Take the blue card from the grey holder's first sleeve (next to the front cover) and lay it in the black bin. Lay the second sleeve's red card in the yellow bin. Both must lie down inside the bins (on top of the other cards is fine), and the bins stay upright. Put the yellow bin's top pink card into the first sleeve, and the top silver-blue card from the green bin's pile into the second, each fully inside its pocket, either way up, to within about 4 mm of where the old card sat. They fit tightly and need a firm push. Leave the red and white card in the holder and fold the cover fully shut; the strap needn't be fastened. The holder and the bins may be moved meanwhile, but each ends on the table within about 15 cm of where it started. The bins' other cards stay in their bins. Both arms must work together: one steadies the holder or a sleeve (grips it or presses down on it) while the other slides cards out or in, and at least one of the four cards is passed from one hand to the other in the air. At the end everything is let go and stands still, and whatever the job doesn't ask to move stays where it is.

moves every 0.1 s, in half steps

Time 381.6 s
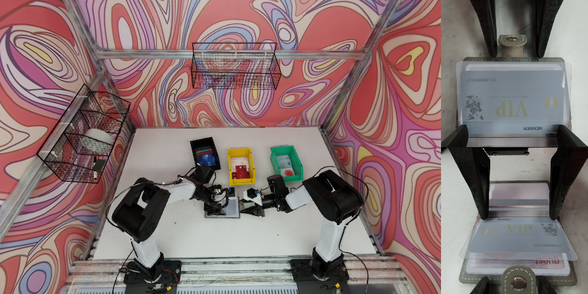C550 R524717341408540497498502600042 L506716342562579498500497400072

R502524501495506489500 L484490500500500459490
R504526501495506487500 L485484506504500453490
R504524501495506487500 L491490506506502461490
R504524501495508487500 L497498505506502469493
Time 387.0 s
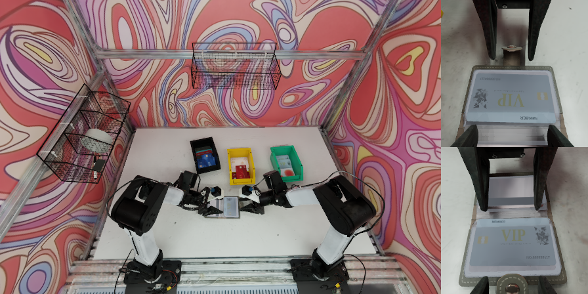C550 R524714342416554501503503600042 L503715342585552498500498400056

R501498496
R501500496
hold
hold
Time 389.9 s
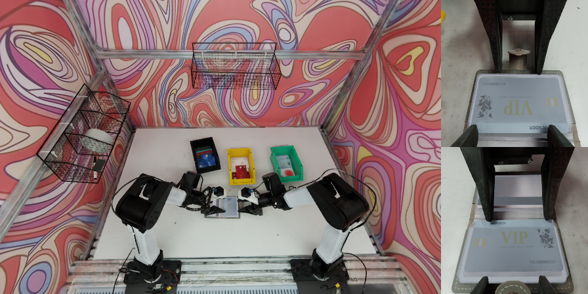C550 R523717342414551501501501600042 L506716344586552501501500400056

R503508497 L504510493
R503508497 L504510493
R503508497 L502510493
R503508497 L483488496
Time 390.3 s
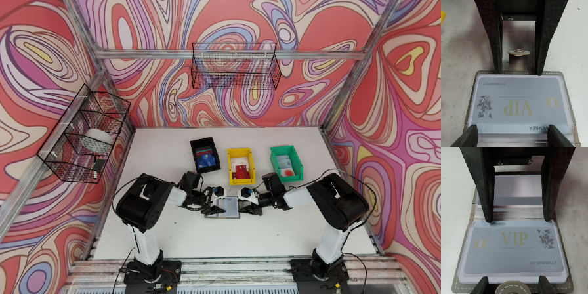C550 R523717342414551501501501600042 L506716344586552500501499400056

R503508497 L463468499
R503508497 L435462496497504505500
R503508497 L415454497500504508500
R503508497 L413454492500506508500
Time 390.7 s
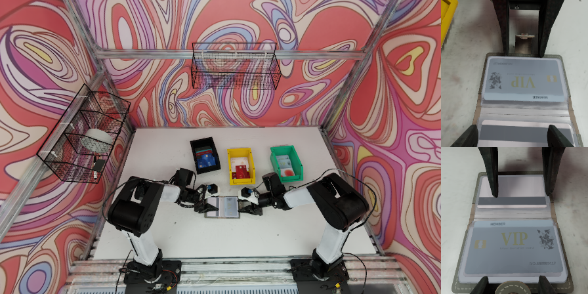C550 R523717342414551501501501600042 L499714345583556502503498400056

R503508497 L425466480499510519495
R503508497 L435476473496510532495
R503508497 L442486476497510544490
R503508497 L441492480499506550490
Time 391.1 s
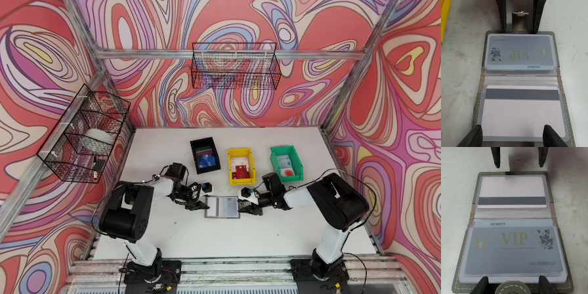C550 R523717342414551501501501600042 L488711345574568500501499400047

R503508497 L442506484497504552490
R503508497 L448516484496504549490
R503508497 L457518486498502540490
R503508497 L472516489499504527490
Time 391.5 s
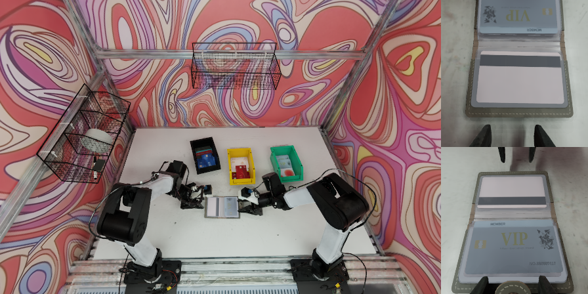C550 R523717342414551501501501600042 L482714344557582499501498400032

R503508497 L483512492500502516490
R503508497 L492510492499502511490
R503508497 L496512493498502507490
R503508497 L496516491497502505490
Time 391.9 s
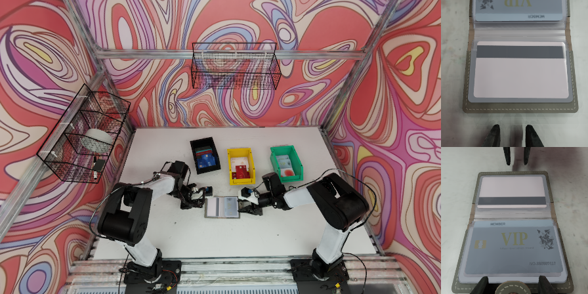C550 R523717342414551501501501600042 L481716344553585500500500400018

R503508497 L496520491497502503490
R503508497 L495516489497502503492
R503508497 L496512486495502503494
R503508497 L496506486496502501495
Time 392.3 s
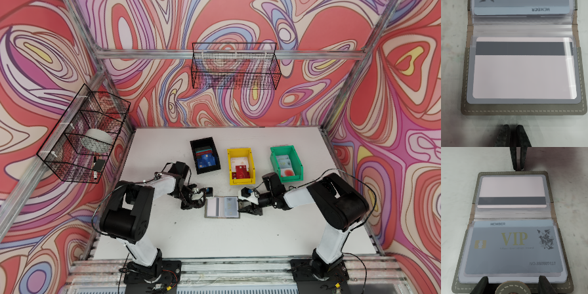C550 R523717342414551501501501600042 L481717345552586500500500400002

R503508497 L496504486
R503508497 L496504486
R503508497 L496504485494500502500
R503508497 L496502485494500502500
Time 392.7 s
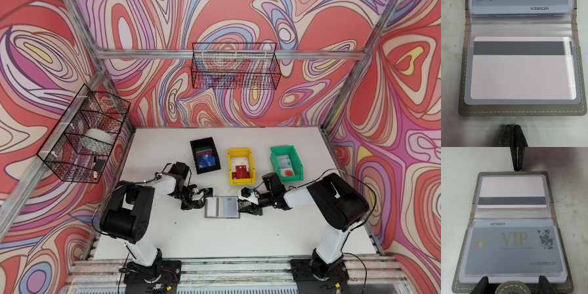C550 R523717342414551501501501600042 L481718344552586500499500400000

R503508497 L497500488
R503508497 L497500488
R503508497 L497500490
R503508497 L505502488495500505500
R503508497 L512504484496500507500
R503508497 L521504486498500507500
R503508497 L524504490497500503500
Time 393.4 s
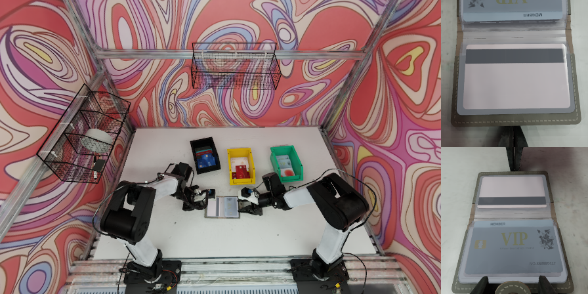C550 R523717342414551501501501600042 L483718343550587499498500400000

R503508497 L514504492
R503508497 L514504492
R503508497 L517492494498500492500
R503508497 L521482493498500484500
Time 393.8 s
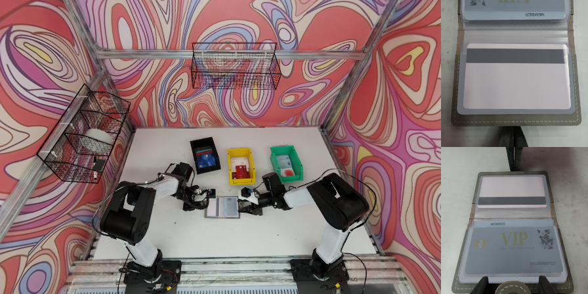C550 R523717342414551501501501600042 L483718343549587499500499400000

R503508497 L525470493498500478500
R503508497 L529460492497502472500
R503508497 L530460494497502472500
R503508497 L528462497499502473500
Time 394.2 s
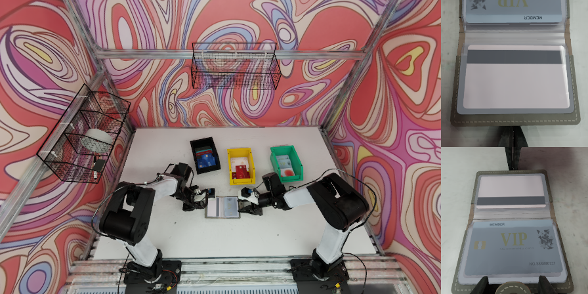C550 R523717342414551501501501600042 L483717342552586498501498400000

R503508497 L528464497500502477500
R503508497 L528466497501502479500
R503508497 L526468497501504479500
R503508497 L526470497501502479500
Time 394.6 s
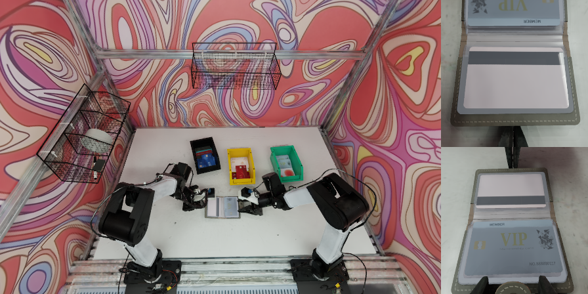C550 R523717342414551501501501600042 L483717342553585499501498400000

R503508497 L526472497501504481500
R503508497 L524476498500504484500
R503508497 L524482498500504484500
R503508497 L522484498498504486500
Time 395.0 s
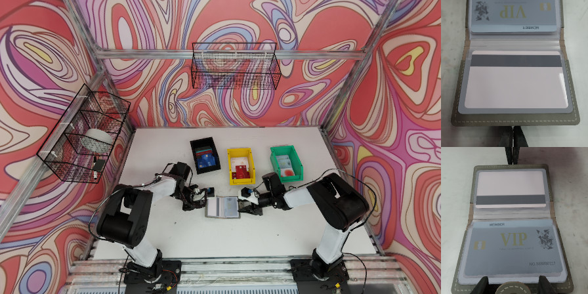C550 R523717342414551501501501600042 L484715342554584499501499400000

R503508497 L522486498498504486500
R503508497 L529476499499504471500
R503508497 L532468498499504457500
R503508497 L541460498500504444500
R503508497 L547454498502506437500
